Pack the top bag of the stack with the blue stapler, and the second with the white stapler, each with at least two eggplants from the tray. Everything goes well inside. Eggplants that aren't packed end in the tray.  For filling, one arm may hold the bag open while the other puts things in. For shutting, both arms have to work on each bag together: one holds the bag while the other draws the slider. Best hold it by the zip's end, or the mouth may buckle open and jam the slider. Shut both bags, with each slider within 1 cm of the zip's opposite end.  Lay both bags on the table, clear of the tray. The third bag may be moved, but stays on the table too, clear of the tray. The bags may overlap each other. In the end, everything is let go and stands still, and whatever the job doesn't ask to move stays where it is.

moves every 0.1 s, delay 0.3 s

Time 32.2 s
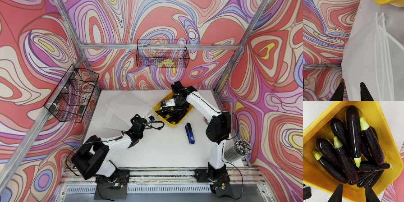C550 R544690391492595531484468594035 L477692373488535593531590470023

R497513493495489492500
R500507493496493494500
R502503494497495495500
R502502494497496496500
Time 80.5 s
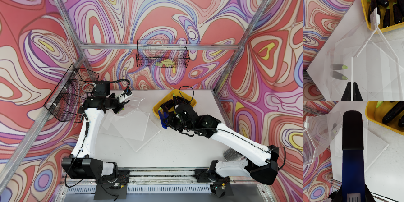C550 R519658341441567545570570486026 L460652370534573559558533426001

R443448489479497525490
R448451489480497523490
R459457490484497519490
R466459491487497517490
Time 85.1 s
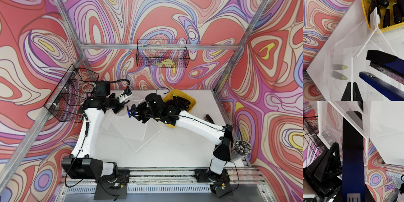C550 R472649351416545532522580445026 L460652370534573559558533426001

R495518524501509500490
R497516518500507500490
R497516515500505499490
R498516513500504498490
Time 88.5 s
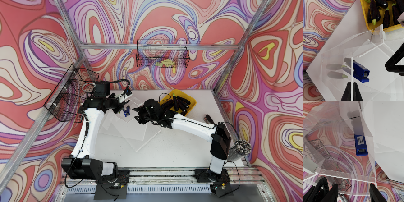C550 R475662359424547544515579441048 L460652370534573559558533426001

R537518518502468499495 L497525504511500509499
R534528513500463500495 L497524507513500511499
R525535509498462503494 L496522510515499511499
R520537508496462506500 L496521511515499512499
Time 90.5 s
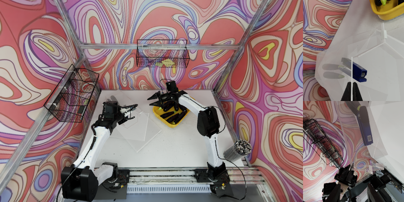C550 R496673389405528488530585457041 L459675370522563574550558435001

R501503498
R500503498
R500504499
R500504499
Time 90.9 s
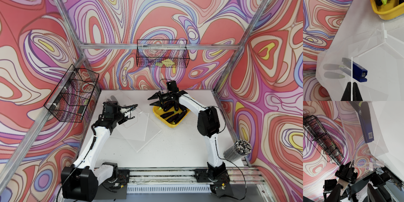C550 R497672388404526486529586458041 L459675370522563574550558436001

R500504500
R500503500
hold
hold
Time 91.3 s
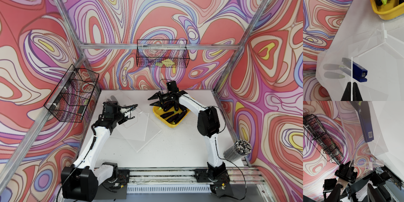C550 R497672388404525485529586458041 L459675370522563574550558436001

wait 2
R496510492500501500495
R492519483500501500495
R490520478501501500494
R486502479505502502500
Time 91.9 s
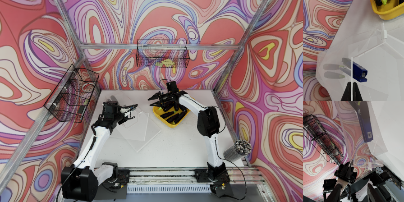C550 R497673388404526485530585457040 L459675370522563574550558436001

R484481484510501504500
R487472490511502505500
R484471497511502505500
R481476498508502504500
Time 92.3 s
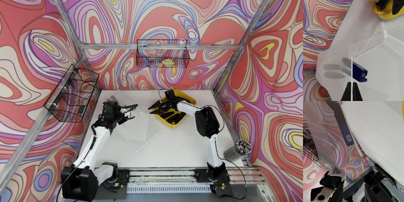C550 R496690380406529483534579449033 L459675370522563574550558436001

R476480498507502503500
R473484498506502503500
R475486499505502503500
R478488502504502502500
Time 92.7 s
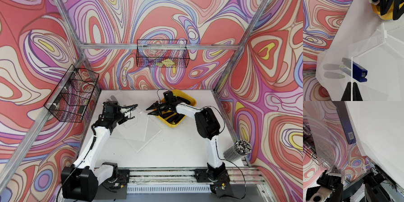C550 R493688378405528484532583453033 L459675370522563574550558436001

R484490505503503502500
R487489505503502502500
R490488503503502502500
R491488503503502502500
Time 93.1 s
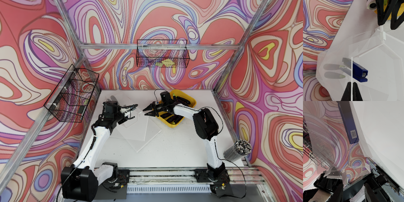C550 R487688377405527485531584455033 L459675370522563574550558436001

R492489504503502502500
R492489503504501502500
R493490503503501501467
R495492502503501501467
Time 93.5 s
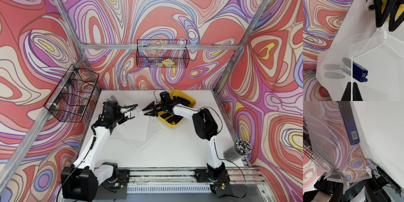C550 R486688377405527485531584455033 L459675370522563574550558436001

R498497502501501500488
hold
hold
hold
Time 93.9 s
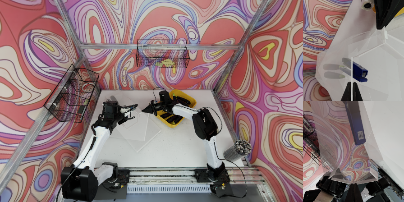C550 R485685377404526486529586457002 L459675370522564574550558436001

L501500501500500499521
L501500501500500500522
L501501500500500500515
R501498499 L499506498
R501497499 L499508497497500501500
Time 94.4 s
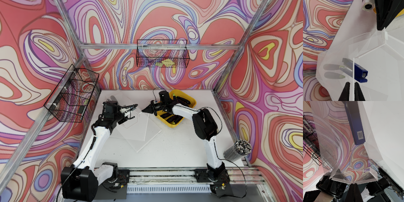C550 R484685378404526487529585456002 L459674371522562575550559436013

R501497499 L499509497497500501500
R501497499 L499508497497500501500
R501497499 L499508497497500501500
R501497499 L499502489498500502500
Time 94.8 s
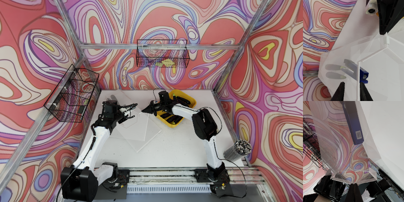C550 R484686378405527488530585456002 L459673371522561576551559438021

R501497499 L498496481498500503500
R501497499 L506496480501498507500
R500497498 L513500483503496510500
R500497498 L524514493506493515500
R500497498 L526525502507489519500
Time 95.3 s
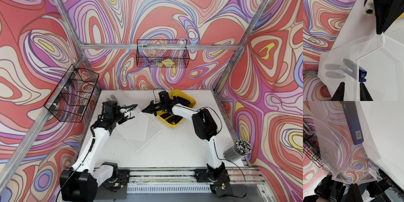C550 R484686378405527488530585456002 L460671369523561576550560437021

R500497499 L526526510511485521500
R500497498 L523520516514483521500
R500497499 L516512517516482518500
R500497499 L511506517516483515500
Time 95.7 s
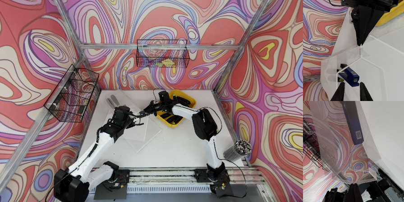C550 R484686378405527488530585456002 L474675363518560578538569438021

R500498499 L503500514514485511500
R500498499 L499499511511487508500
R500498500 L495497508509490505500
L494496506506492503500
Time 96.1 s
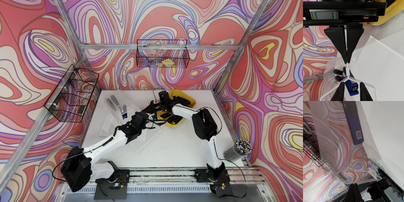C550 R484686378405527487530585456002 L484682366502554584527581448021

L494497504504494502500
L494500503503495502500
L496500502502496501500
L496501502502496501500
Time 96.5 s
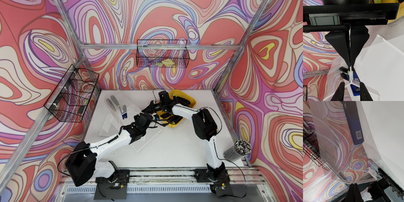C550 R484686377405527487530585456002 L485682368494548588526585455021

L497502501501497501500
L498502501
L498501500
hold
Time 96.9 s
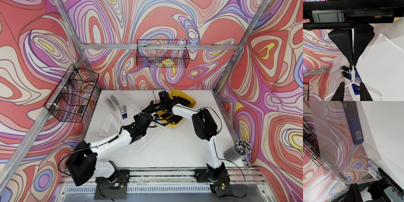C550 R484686377405527487530585456002 L484681368491546588527586457021

hold
hold
hold
hold
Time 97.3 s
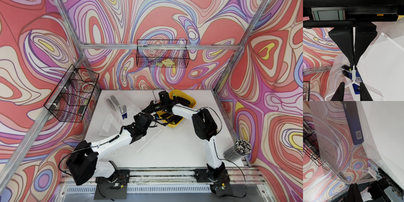C550 R484686377405527487530585456002 L484681369490546588527587458021

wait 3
L499505506
L498509513
L499512515
L499512516
L502506512
L504502509
L504500506
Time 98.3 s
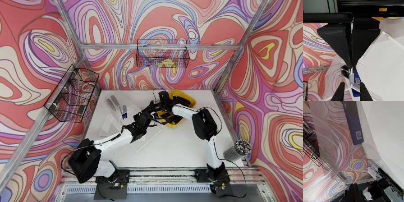C550 R484686377405527487530585456002 L482684371488546588528587459021

L503501504
L502501503
L502502502
L502502502
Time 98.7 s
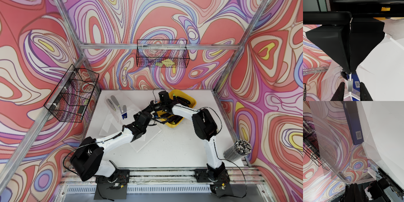C550 R484686377405527487530585456002 L482685373489546588529587459021

L502502502
L501502502499502501478
L501501501499501501478
L500501500499500501493
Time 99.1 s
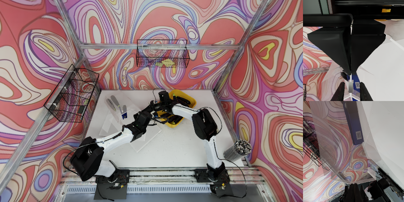C550 R484686377405527487530585456002 L483685374490545588528587459021

L501501500499500501494
L501502500499501501494
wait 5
L494501495
L487501490
L479501485
L471502479
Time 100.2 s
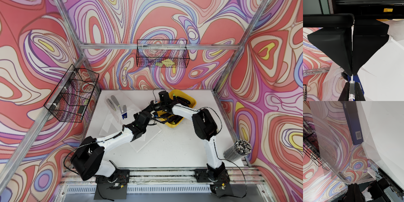C550 R484686378405527487530585456002 L483685374490545589528587459007

R501499502 L464502475
R504499507 L458502473499498502494
R506500512 L450502471499496504494
R507502515502503500499 L445503470499495505494
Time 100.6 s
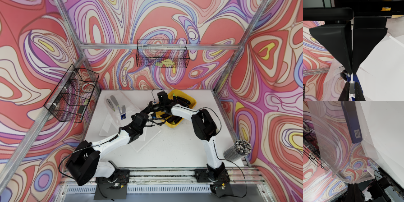C550 R482686375405527485531584456002 L479685371494545589529586458007

R506505516502503499500 L444506469498495505494
R504507515501504499500 L446507470497495504494
R502509514500504498500 L447509469497495504494
R502513513499504497500 L449512468496496503494
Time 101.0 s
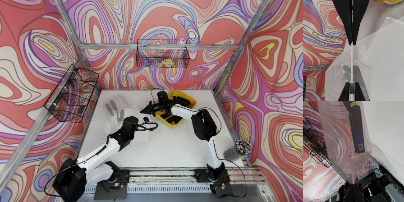C550 R482683375405525483530585457002 L468683364496544590528587459007

R502514513499503497500 L450513469496496503494
R502516513498504497500 L452514469495496503494
R502518512497504496500 L459515472495496502494
R503520512497504496500 L464515474495497501494
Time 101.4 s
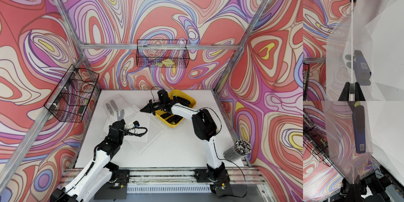C550 R482681376404524484528587459002 L453681356495542591528588461007

R503520512497504496500 L473513479495497501494
R503521511496504495500 L479514482495497501494
R503521510496504495500 L486513486496497501494
R502520510497504495500 L489512488496497501494
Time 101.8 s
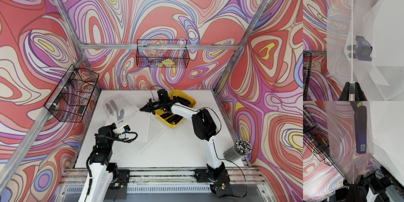C550 R481680377404523484528588461002 L441681349494541591528588462007

R502518509497504496500 L493512491497497501494
R502515508498504496500 L495510493497498501494
R501512507499504496500 L496507495
R501509507499504497500 L496505495
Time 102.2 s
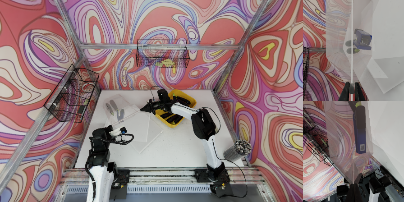C550 R482682377404523482528587459002 L437682346493543590528587460007

R501507507500504497499 L496503496
R500506506500504498499 L496502497
R500505506500504498499 L497502497
R500504505500503498499 L498501498
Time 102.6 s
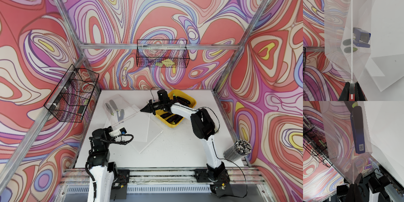C550 R482684377405524482529586458002 L436684346493545589529586458007

R500504504500503498499 L498500499
R501504505500503499500 L499500499
R501503505499503499500
R501503504499503499500
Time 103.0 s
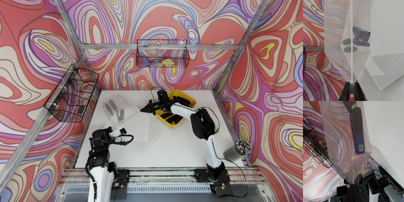C550 R482684378405525483530586458002 L436684345492545589529586459007

R501503504
R501502504
R502502504
R502502503
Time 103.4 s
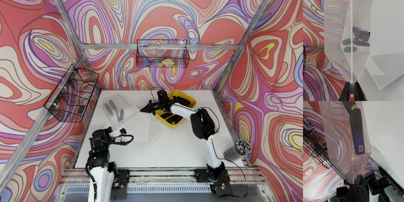C550 R481684378405525483530586458002 L436684345491545589529586459007

R502502503
R502502503
R502502503
R502502503
R502502502
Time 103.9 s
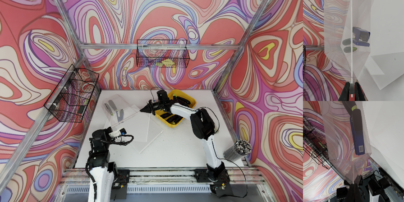C550 R481684378405525484530586458002 L436684345491545589528587459007

R503502503
R499501515499502499500 L495499514
R495501527499503499500 L490499528500502500494
R493499537499504500500 L486497541501503500494
R494494540500504500500 L486493546503505500494
R495486539502503501500 L487487547505506500494
R495482539503503502500 L487483547506506501494
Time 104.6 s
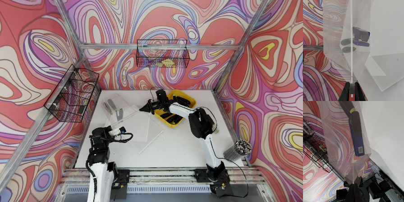C550 R479687382405526486530585456002 L434686349491548587529585456007

R497484535502502502500 L489485542505506501494
R498486530502501502500 L491490537504505500494
R501489521 L493493527503504500494
R503491515 L496495521502504499494
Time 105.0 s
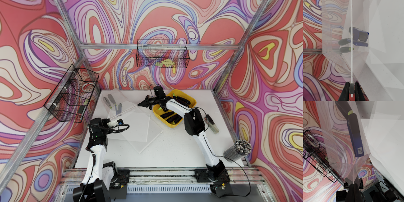C550 R475688395404527491528584454002 L428686364494549587527585455007

R505492507499499500525 L498496512501503499494
R507493503499499500525 L500496508501503499494
R507494496499497501516 L502497505501503498494
R496492477497489503500 L502491507504502497494
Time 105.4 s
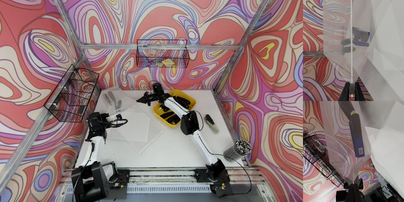C550 R473686403404526494526586455005 L426685372494547588525586456007

R495481460497482504500 L501489509507501496494
R500466451499479506500 L501490510508501496494
R513458452505478503500 L500499510508501496494
R522445457513478503500 L501509509507501496494
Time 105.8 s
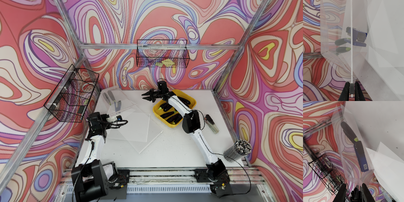C550 R483690417406531513522585451025 L425689370495552585523584450007

R526439462527476499500 L500520508507501496494
R529448462535475494500 L500524508508501497494
R527462458542472487500 L499523509509501498494
R524471455546469483500 L499527507507501497494
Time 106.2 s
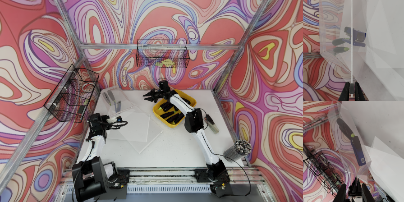C550 R488686414407536511529585457025 L425694370496553585524583449007

R522476454548464480506 L500530505505501497494
R522479456549461478506 L500533502503500497494
R523483459547458476505 L502532499501500497494
R524487459545456475500 L502530496499500496494
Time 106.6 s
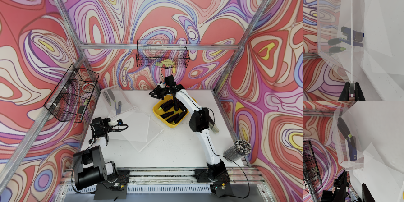C550 R500680412415551516551586496026 L424702372496548588523586454007

R523489462542453475500 L503525493497500496494
R522492463539451474500 L504524491495500495494
R520495467536448474505 L505523490493500495516
R518497469534446473505 L505524490492500495516
